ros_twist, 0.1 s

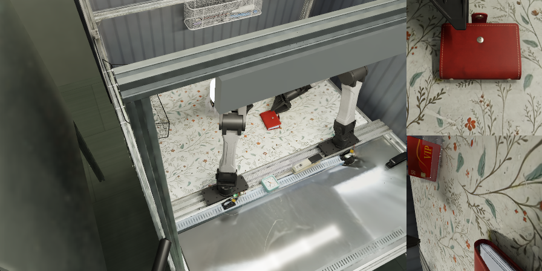R 278 -111 46, 13 87 -48, -9 -47 -88, 36. L 286 67 69, -10 -68 -73, -99 14 0, 0. Camera -483 624 1173, 55 -24 -80, -40 -91 0

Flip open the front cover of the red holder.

right_twist: {linear: {x: 0.003, y: 0.022, z: 0.026}, angular: {x: 0.00, y: 0.00, z: 0.00}}
right_gripper: {position: 0.036}
left_twist: {linear: {x: 0.005, y: -0.002, z: 0.002}, angular: {x: 0.01, y: -0.01, z: 0.03}}
left_gripper: {position: 0.000}
